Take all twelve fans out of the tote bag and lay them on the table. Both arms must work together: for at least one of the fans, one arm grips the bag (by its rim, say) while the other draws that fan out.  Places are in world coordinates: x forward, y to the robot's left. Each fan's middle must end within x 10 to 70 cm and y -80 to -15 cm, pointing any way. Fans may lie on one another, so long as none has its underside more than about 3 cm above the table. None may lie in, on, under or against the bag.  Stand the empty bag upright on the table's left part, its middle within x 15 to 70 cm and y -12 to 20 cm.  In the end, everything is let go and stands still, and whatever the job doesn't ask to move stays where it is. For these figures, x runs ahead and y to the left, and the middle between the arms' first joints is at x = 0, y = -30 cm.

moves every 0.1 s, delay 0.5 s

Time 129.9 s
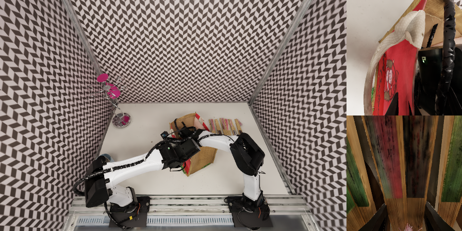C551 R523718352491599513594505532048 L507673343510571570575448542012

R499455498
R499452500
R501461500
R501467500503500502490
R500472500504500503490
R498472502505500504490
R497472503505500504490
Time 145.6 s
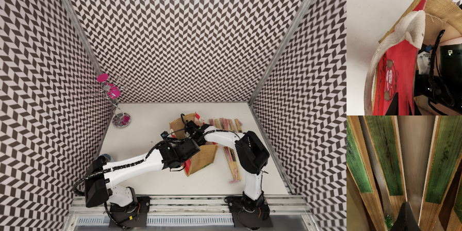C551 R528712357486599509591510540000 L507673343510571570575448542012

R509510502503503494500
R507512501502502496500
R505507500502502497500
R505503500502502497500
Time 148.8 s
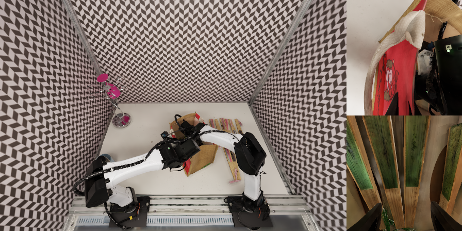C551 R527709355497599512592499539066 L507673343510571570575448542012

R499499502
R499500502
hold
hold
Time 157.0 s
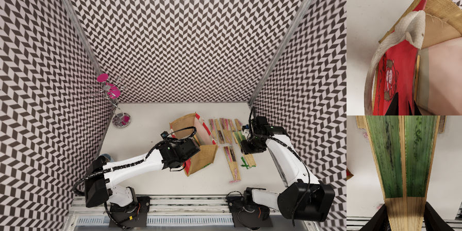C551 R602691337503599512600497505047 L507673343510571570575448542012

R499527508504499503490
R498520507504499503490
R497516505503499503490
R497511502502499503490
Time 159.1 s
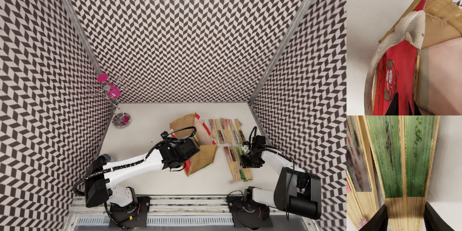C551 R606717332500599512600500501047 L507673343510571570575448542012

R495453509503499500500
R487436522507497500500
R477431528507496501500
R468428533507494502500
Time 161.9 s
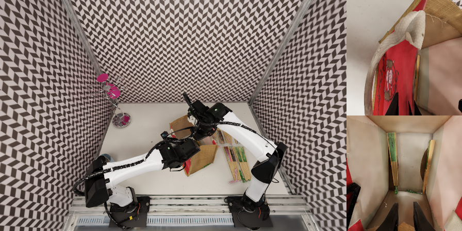C551 R531673350488599512587505548021 L507673343510571570575448542012

R519550525518503475500
R516537522517503480500
R513525520516503484500
R508510516513502490500
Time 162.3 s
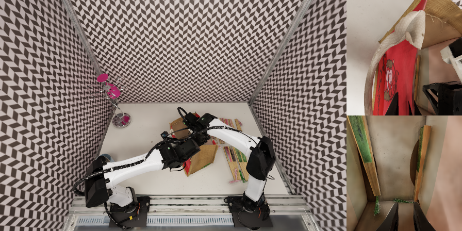C551 R536693354509598516587484546021 L507673343510571570575448542012

R505501512510502494500
R504498508507502496500
R504498505505501496500
R504498503504501496500
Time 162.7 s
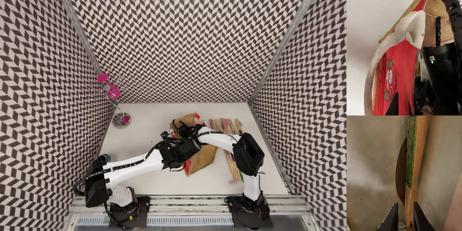C551 R541709357530592526582461543021 L507673343510571570575448542012

R505498502503501496500
R504499501502501497500
R503500500501501497500
R502501499
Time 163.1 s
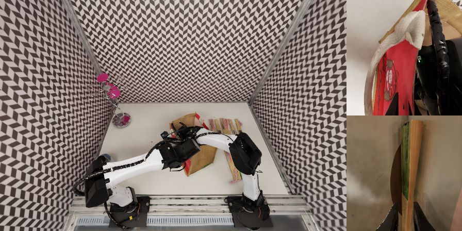C551 R541710360532590531581458540021 L507673343510571570575448542012

R502501499
hold
R501498500
hold
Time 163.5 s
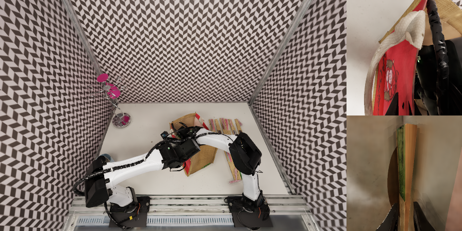C551 R542709361534588533581455538021 L507673343510571570575448542012

hold
R499498501
R498498501
R498498501
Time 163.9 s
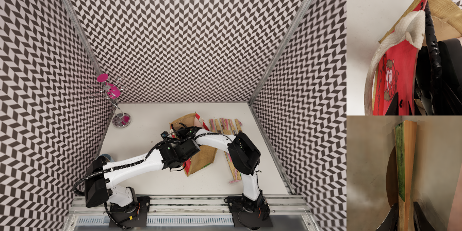C551 R542710360536587533580453538021 L507673343510571570575448542012

R500500500
R502501499
R503502499
R503503499
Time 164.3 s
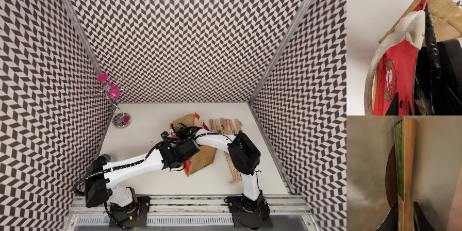C551 R542710360536587532580453538021 L507673343510571570575448542012

R503507498
R502511499
R501513499
R500513500
R500511500
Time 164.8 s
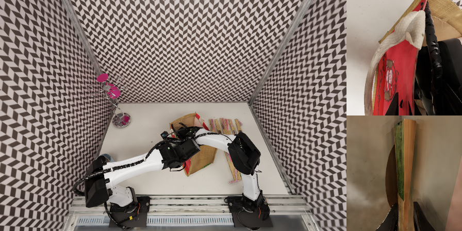C551 R542710360536587532580453538021 L507673343510571570575448542012

R501509500
R501508499
R501507499
R501506499
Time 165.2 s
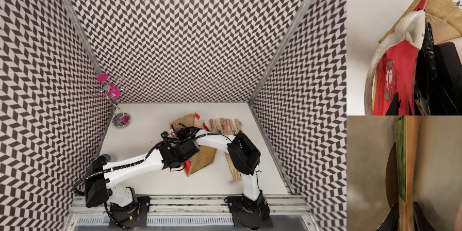C551 R543712360536587533580453538021 L507673343510571570575448542012

R500504499
R497504497499499502500
R493504495498499503500
R487503492497499506500
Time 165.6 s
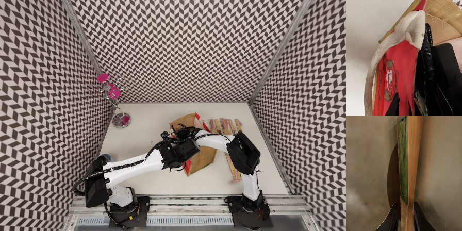C551 R543713360536587533580453537021 L507673343510571570575448542012

R481503489495499509500
R475503486494499511500
R470503484493499513500
R473503485493500513500
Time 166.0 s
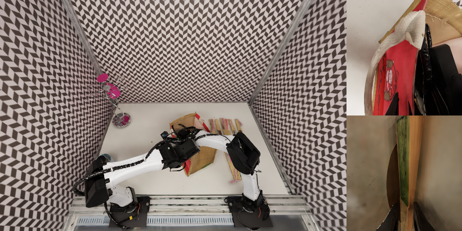C551 R543713360536587534580453537021 L507673343510571570575448542012

R478503488493501512500
R481503489494501510500
R483503490495501509500
R485502491496500508500
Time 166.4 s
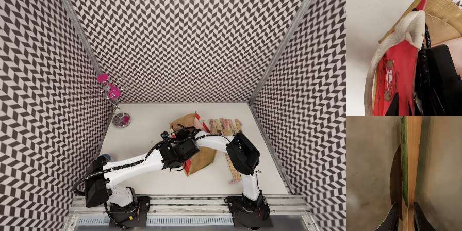C551 R541713359534588534580454539021 L507673343510571570575448542012

R488500493497500506500
R491499496499500504500
R494497498
R495496500
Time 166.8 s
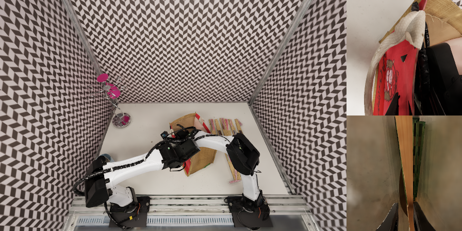C551 R538714357529591530582460540021 L507673343510571570575448542012

R497496500
R497496501
R498496501
R498496501
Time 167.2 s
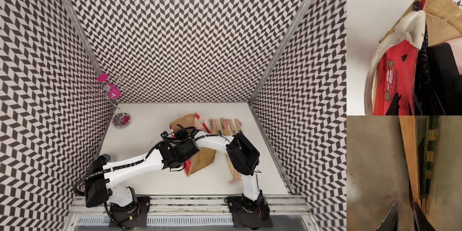C551 R536715356525593526585466540021 L507673343510571570575448542012

R498496501
R498496501
R499496501
R499496501
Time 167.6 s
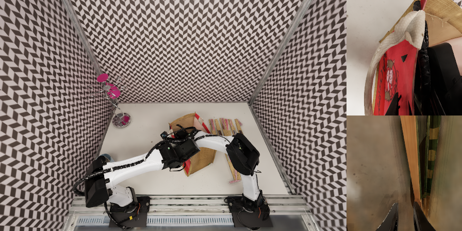C551 R535715355525593527585466540021 L507673343509571569574449543012

R499496501
R499497501
R499497501
R498497501
R498497501
R498497500
R499497500
R499498500
hold
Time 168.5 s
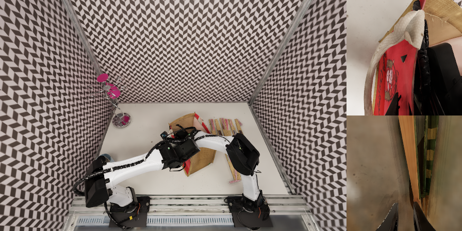C551 R536715356525593527585465540021 L507673343509571569575449543012

hold
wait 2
R499495501 L500499500
R499489501 L499499500
R498481502498500504479 L497500499
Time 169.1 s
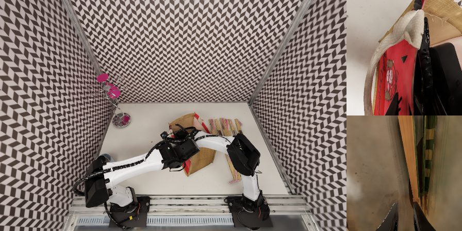C551 R535714356525593528585465540021 L507673343509571569575449542012

R497475503496500508479 L495501498
R495480504491500518494 L495501497
R498490503484501524500 L493501497
R504502502482502522500 L493501496
R508509504483502518500 L492502496
R507512499487501511500 L492503496498498500490
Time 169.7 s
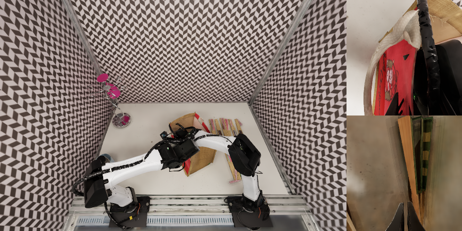C551 R533709356521593529585468541000 L507672343510571570575448541012

R508512497490501507500 L492503496498498500490
R510512496492501503500 L492503496498498501490
R513511498493502501500 L492503496498497501490
R515511499494503500500 L492504497498497501490
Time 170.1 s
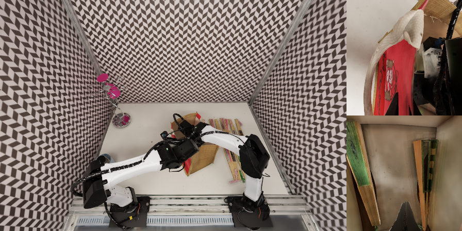C551 R530703358500598521590491543000 L507672343512570571575447539012

R516511500494503500500 L493504497498498502490
R513509500495503500500 L494503498
R509506501497502500500 L496503498
R503503499 L497502499
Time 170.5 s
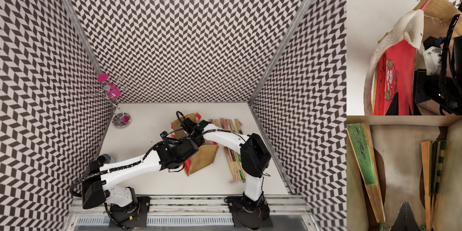C551 R528703357494598517589497545000 L507672343513570571575446539012

R501502498 L498501500
hold
hold
hold
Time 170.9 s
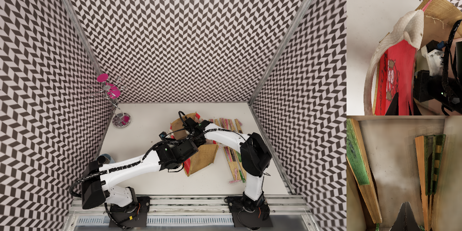C551 R531705358494599514590499543000 L506672342511571570574447541012

hold
R506502501502500495500
R511503503505500490500
R520505506509501481500
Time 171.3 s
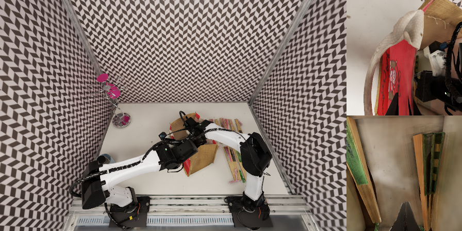C551 R531706357494599513590500543000 L505673342510571570575448542012

R528506507512501473500
R533508508514501469500
R536511509515502466500
R532513509512502472500
R527514507509502478500
R519518505506502485500
R512523504505502490500
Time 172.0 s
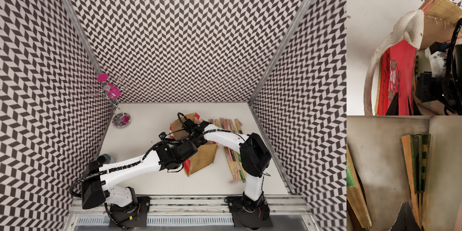C551 R536705359510597523588480543000 L505673342510571570575448542012

R507525503503502493500
R504523503503502495500
R501515504503501497500
R501510504503501497500
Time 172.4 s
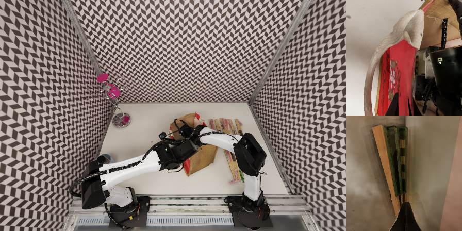C551 R543709360530590531582459540000 L505673342510571570575448542012

R502507503503501497500
R502507502502501496500
R503507501502501496500
R503506501501501496500
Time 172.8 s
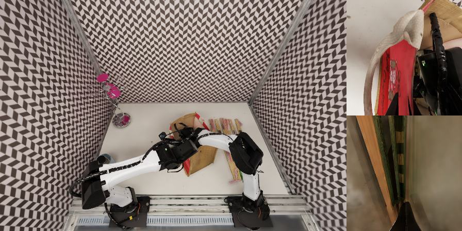C551 R544714360533589532581456540000 L505673342510571570575448542012

R499506499500501498500
R496504497499501501500
R488505493496501506500
R481505490494500509500
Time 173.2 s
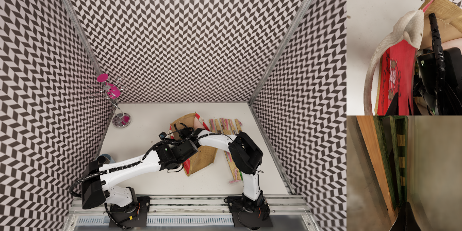C551 R544714361533589533581456539000 L505673342510571570575448542012

R475506487492499512500
R470506484491499515500
R467507482489499517500
R465507481489499519500
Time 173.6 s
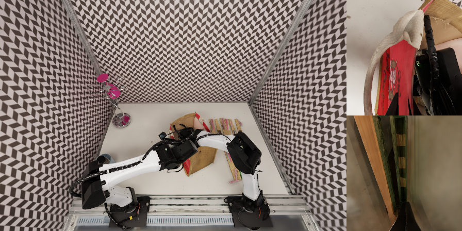C551 R544715361534588534580454538000 L505673342510571570575448542012

R470505484490500517500
R472505484490499516500
R474495485491499513500
R476485486492499512500
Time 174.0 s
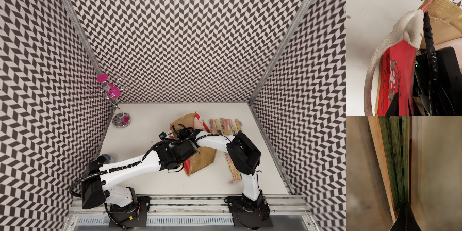C551 R540715359529590532582459540000 L505673342510571570575448542012

R475478486491499514500
R478472489491499514500
R473475490488498522500
R467478489485497530500
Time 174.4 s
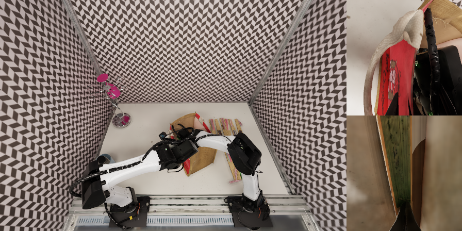C551 R537715358523593529585466541000 L505672342510571570575448542012

R463483489483495535500
R459486491483495537500
R457488488482493539500
R453487487482492540500
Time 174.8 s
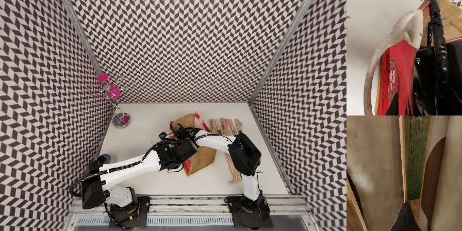C551 R530713354512597520587480544000 L505672342510571570575448541012

R460488489486493535500
R466489492490494528500
R476499494494495520500
R483508497497496514500
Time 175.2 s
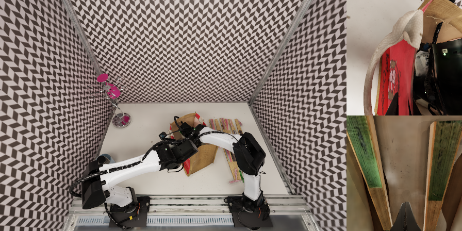C551 R522712352484599504588513545000 L505672342510571570575448541012

R489513499498497510500
R492513501498497507500
R492506502499497507500
R494503502500497505500
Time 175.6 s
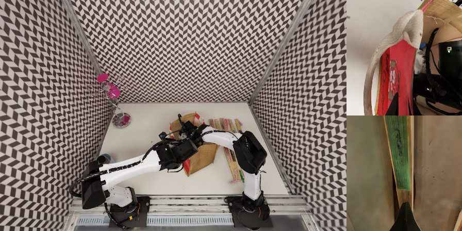C551 R514712349461592492581539545000 L505672342510571570575448541012

R495503501499498504500
R496504500499498504500
R496503500499498504500
R497504500499498503500
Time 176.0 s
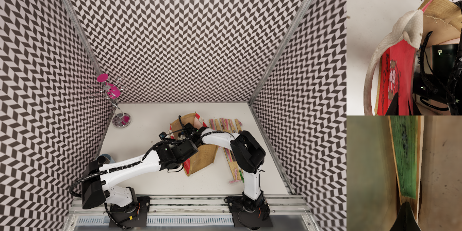C551 R512715348456589490578543545000 L505672342510571570575448541012

R501504502501498500500
R506504504502499497500
R513505508505499493500
R520505512506500489500
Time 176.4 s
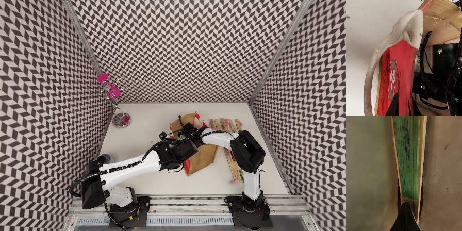C551 R512715349455589490578544545000 L505672342510571570575448541012

R526506515508501486500
R531506519509502482500
R534506519509503481500
R536507519509504481500
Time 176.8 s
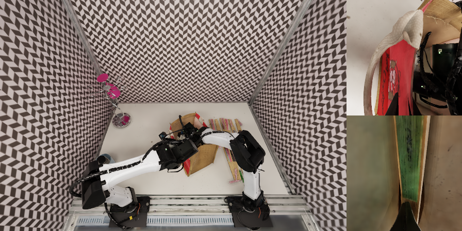C551 R512715349454588489576545547000 L505672342510571570575448541012

R532502515507504484500
R530497513506504485500
R530485513506504485500
R530474512506504486500
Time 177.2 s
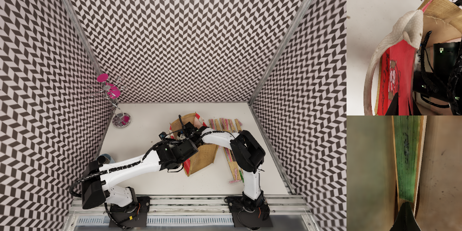C551 R514715351459591493577539550000 L505672342510571570575448541012

R534469510509506481500
R535464507512506477500
R530464506513506480540
R523467504512505484540
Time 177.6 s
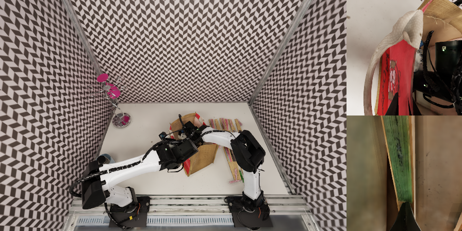C551 R517715353465594497580532551000 L505672342510571570575448541012

R516473502509504490535
R510476503506504494511
R505477503505503498506
R502476503505502500500
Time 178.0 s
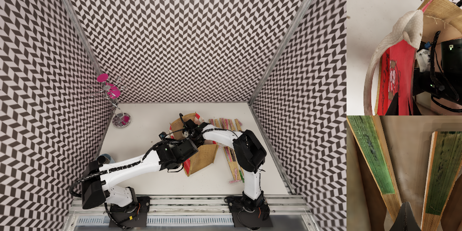C551 R526713356485599504587511549014 L505672342510571570575448541012

R501477502504502500500
R501477502504502501500
R499479502504502501500
R499486501503501501500
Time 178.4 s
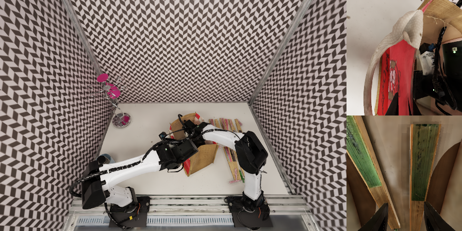C551 R530711356494599508588501547049 L505672342510571570575448541012

R500495500
hold
R501503499
R500502500
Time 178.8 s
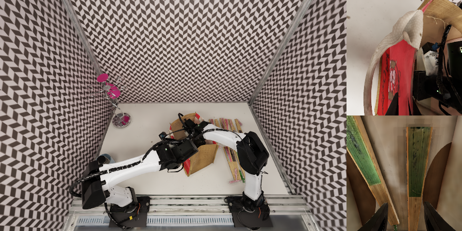C551 R530707357494599512589500546049 L505672342510571570575448541012

R500502500
R500502500
R500502500
R500502500
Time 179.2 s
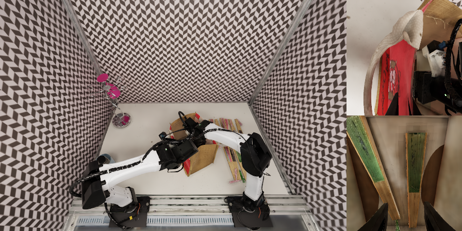C551 R530705357494599513589500546049 L505672342510571570575448541012

R500502500
R500502500
R500502500
R491504499498499503460
R482506498496498506460
R468510496494496510470
R456512495492494514490
R457513494493494513500
R464512495494495512500
R476516497496497509500
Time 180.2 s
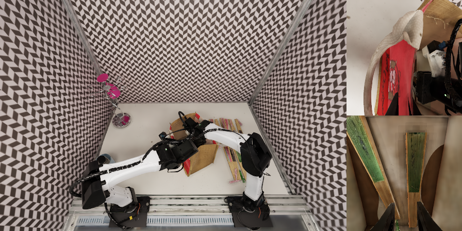C551 R530705357493599512589500546010 L505672342510571570575448541012

R484520499497499507500
R490523500498499504500
R494526498497499502500
R496520497497499502500
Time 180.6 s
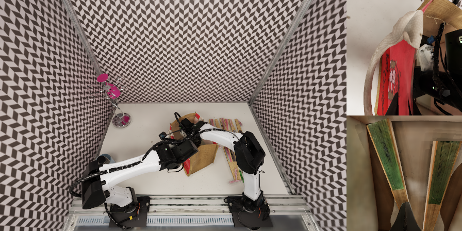C551 R520709355483598506586512550000 L505672342510571570575448541012

R497514497
R497509497
R498508497
R499508497
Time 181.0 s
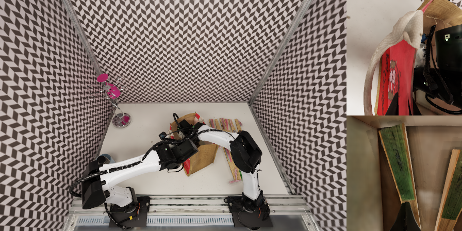C551 R517713355480598505585515550000 L505672342510571570575448542012

R500507497
R504506499
R508506499
R516506500
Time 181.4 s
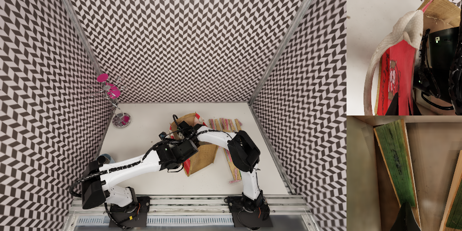C551 R516715355478598504585517550000 L505672342510571570575448542012

R523507501
R528507502
R534507504501500495500
R532506503500501493500
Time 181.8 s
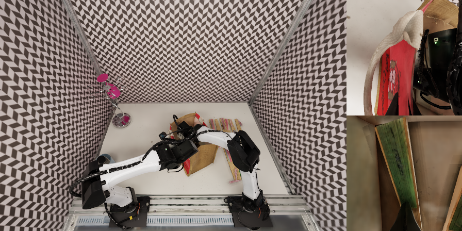C551 R516715355477597503584519550000 L505672342510571570575448542012

R527505501500500492500
R523493499500500491500
R522481499500500491500
R526473497504502485500
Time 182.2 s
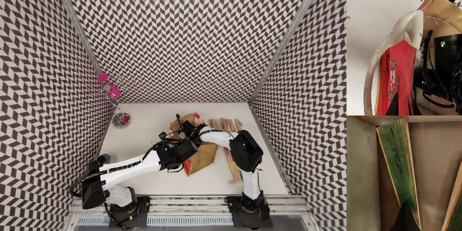C551 R518715356470595502582524551000 L505672342510571570575448542012

R526464497509502481500
R520464498511502483540
R514467499511501486540
R510476501509502491540
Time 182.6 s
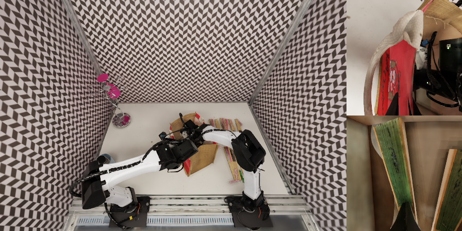C551 R521715356472596501583523551000 L505672342510571570575448542012

R509482504507502494540
R507482505506502497533
R505482505505502498514
R503482504505501499500
